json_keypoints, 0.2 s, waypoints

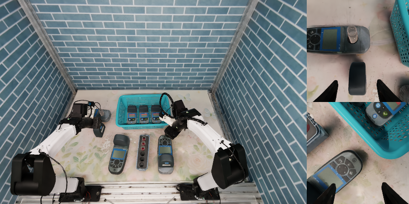R 289 -169 131, 22 26 -94, 76 -65 -1, 71. L 363 283 125, 59 -6 -80, -11 -99 0, 63. Camera -131 -52 890, 64 -2 -76, -2 -100 1
{"right": {"points": [262.9, -200.3, 244.0, 254.3, -139.6, 131.3, 323.1, -198.9, 130.7]}, "left": {"points": [292.0, 290.6, 221.6, 358.3, 241.8, 124.8, 367.3, 324.8, 125.1]}}

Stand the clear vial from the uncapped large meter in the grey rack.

{"right": {"points": [262.8, -200.3, 243.9, 254.1, -139.5, 131.2, 323.1, -199.1, 130.6]}, "left": {"points": [305.5, 293.7, 231.0, 364.6, 243.6, 130.2, 375.0, 327.1, 129.9]}}
